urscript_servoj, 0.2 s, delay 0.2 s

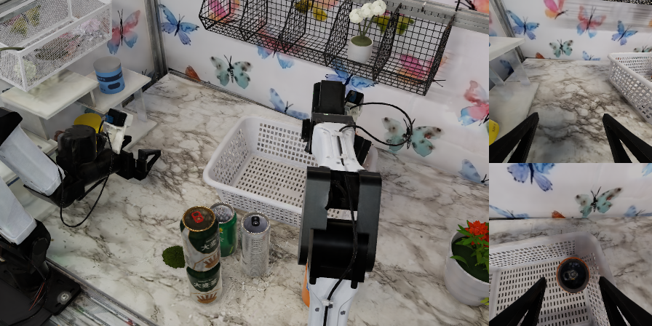R joints 25 120 102 -30 19 19, 529 -124 149, 69 -2 -72, -2 -100 1, 79. L joints 3 83 11 57 7 0, 352 303 100, 96 -7 -26, -7 -100 4, 93. Camera -229 -328 823, 62 37 -69, 51 -86 0
servoj([0.4286, 2.0994, 1.7742, -0.5294, 0.3240, 0.3241]) # right
rq_move(39) # right
servoj([0.0578, 1.4548, 0.1873, 0.9987, 0.1276, -0.0052]) # left
rq_move(0) # left

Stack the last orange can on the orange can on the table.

servoj([0.4205, 2.1376, 1.7060, -0.4188, 0.3164, 0.3157]) # right
rq_move(40) # right
